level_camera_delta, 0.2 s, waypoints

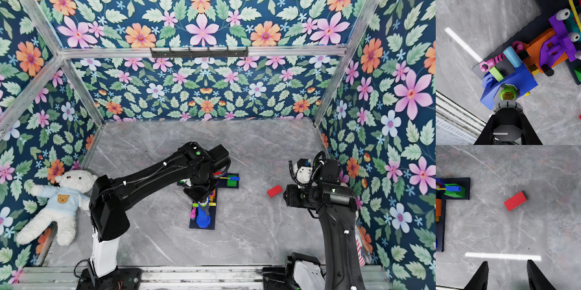R 237 703 338, -18 88 45, 98 20 0, 42. L -64 742 353, 0 100 -1, 66 1 75, 27. Camera 883, -1 78 62, 100 1 0

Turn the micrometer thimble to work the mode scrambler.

R500500500500500500501 L500501500500560499493
